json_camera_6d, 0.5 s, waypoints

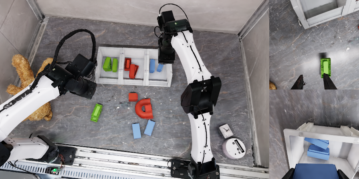R 135 -154 885, -2 21 98, -2 98 -21, 63. L -193 4 796, 8 16 98, 93 35 -13, 32. Camera 878, 2 -39 -92
{"right": {"position": [0.135, -0.154, 0.885], "rotation": [0.999, 0.029, 0.017, -0.024, 0.978, -0.209], "gripper": 0.063}, "left": {"position": [-0.193, 0.004, 0.796], "rotation": [0.361, -0.925, 0.123, 0.930, 0.345, -0.129], "gripper": 0.032}}

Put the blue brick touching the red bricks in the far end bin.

{"right": {"position": [0.142, -0.155, 0.888], "rotation": [0.998, 0.060, 0.001, -0.058, 0.972, -0.227], "gripper": 0.050}, "left": {"position": [-0.193, 0.004, 0.796], "rotation": [0.361, -0.925, 0.123, 0.930, 0.345, -0.129], "gripper": 0.030}}
